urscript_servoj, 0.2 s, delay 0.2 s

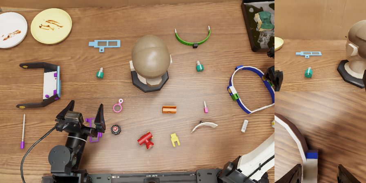R joints -36 121 89 -48 -13 -54, 378 -481 40, 28 7 -96, 33 -94 3, 42. L joints -2 0 2 -5 9 -6, 236 207 188, 98 -21 -5, -21 -97 10, 94. Camera 36 34 888, 33 1 -94, -3 -100 -3
servoj([-0.6316, 2.1124, 1.5514, -0.8440, -0.2266, -0.9394]) # right
rq_move(142) # right
servoj([-0.0336, -0.0002, 0.0374, -0.0915, 0.1645, -0.1023]) # left
rq_move(0) # left

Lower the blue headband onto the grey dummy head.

servoj([-0.6194, 2.1240, 1.4984, -0.8021, -0.2188, -0.9085]) # right
rq_move(145) # right
